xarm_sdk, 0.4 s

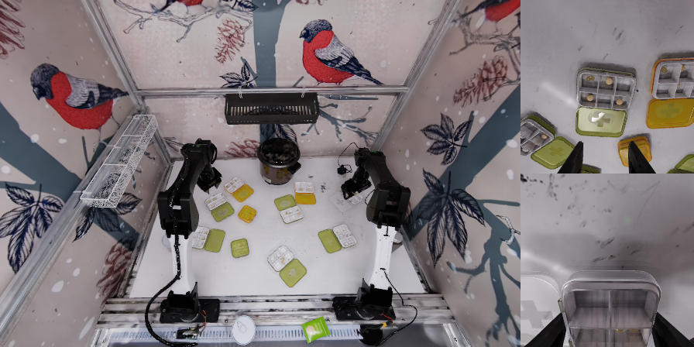R 458 -385 44, -4 -1 -100, 47 -88 -1, 72. L 446 269 120, 4 -1 -100, 65 -76 3, 37. Camera -118 50 887, 65 0 -76, -1 -100 -1
right.set_servo_cartesian([458.2, -384.8, 44.4, -179.3, 1.9, 28.0])
right.set_gripper_position(678)
left.set_servo_cartesian([445.7, 269.1, 120.3, 178.1, -1.2, 40.4])
left.set_gripper_position(343)

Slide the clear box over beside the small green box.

right.set_servo_cartesian([463.3, -384.1, 57.9, -179.7, 0.3, 28.0])
right.set_gripper_position(639)
left.set_servo_cartesian([445.7, 269.0, 120.1, 178.1, -1.2, 40.4])
left.set_gripper_position(334)
